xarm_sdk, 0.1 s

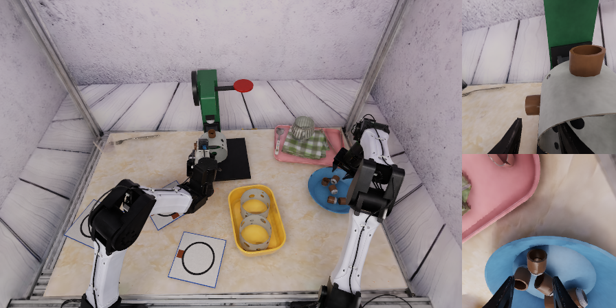R 456 -460 62, 11 14 -98, -65 -74 -18, 39. L 499 66 150, 98 15 -15, 12 -98 -17, 37. Camera -133 -49 875, 65 0 -76, -2 -100 -2
right.set_servo_cartesian([456.5, -459.5, 62.0, -169.6, 0.6, -41.2])
right.set_gripper_position(371)
left.set_servo_cartesian([499.1, 66.0, 149.6, -131.8, -76.7, -40.2])
left.set_gripper_position(358)

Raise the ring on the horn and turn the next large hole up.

right.set_servo_cartesian([456.4, -459.8, 62.0, -169.6, 0.7, -41.4])
right.set_gripper_position(383)
left.set_servo_cartesian([498.9, 66.3, 149.5, -132.0, -76.6, -40.0])
left.set_gripper_position(361)
